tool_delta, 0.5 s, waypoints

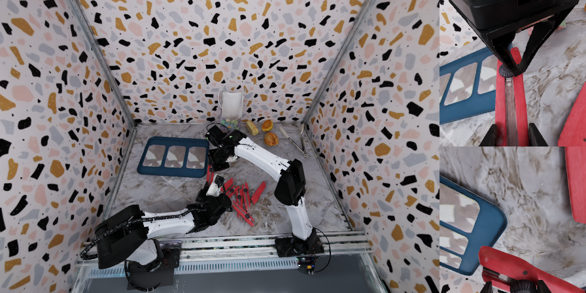R -12 736 453, -33 94 7, 40 21 -89, 37. L -25 751 372, -4 36 93, 92 39 -11, 28. Camera 882, 2 79 62, 100 -3 0

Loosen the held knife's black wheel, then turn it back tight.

R499491494504500507523 L502502498500501499472
